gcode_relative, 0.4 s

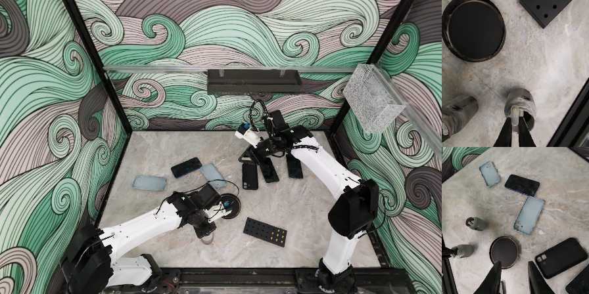R 373 -23 244, 19 65 -73, 83 -50 -24, 30. L 164 105 106, 15 -25 -96, -90 -44 -2, 10. Camera -135 62 908, 64 0 -77, 0 -100 0

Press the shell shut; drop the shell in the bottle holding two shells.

T2 G91 G1 X0.3 Y-0.1 Z0.8 A0.0 B-0.4 C0.2 S6.5
